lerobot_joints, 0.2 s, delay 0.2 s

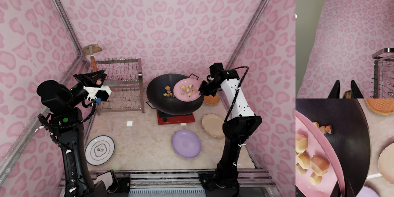R joints 0 119 134 -82 -8 32, 462 -279 258, 38 15 -91, -45 -83 -33, 6. L joints 19 68 91 -6 60 70, 315 261 564, 75 -65 13, 3 -17 -99, 18. Camera -96 80 871, 66 0 -75, -3 -100 -3
{"right_j1.pos": 0.2, "right_j2.pos": 118.5, "right_j3.pos": 134.3, "right_j4.pos": -82.2, "right_j5.pos": -8.4, "right_j6.pos": 32.5, "right_grip.pos": 6, "left_j1.pos": 19.0, "left_j2.pos": 68.0, "left_j3.pos": 90.5, "left_j4.pos": -6.4, "left_j5.pos": 59.6, "left_j6.pos": 70.5, "left_grip.pos": 19}

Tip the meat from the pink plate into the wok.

{"right_j1.pos": 2.4, "right_j2.pos": 116.5, "right_j3.pos": 124.2, "right_j4.pos": -71.4, "right_j5.pos": 1.4, "right_j6.pos": 21.2, "right_grip.pos": 0, "left_j1.pos": 19.0, "left_j2.pos": 68.0, "left_j3.pos": 90.5, "left_j4.pos": -6.4, "left_j5.pos": 59.6, "left_j6.pos": 70.5, "left_grip.pos": 0}
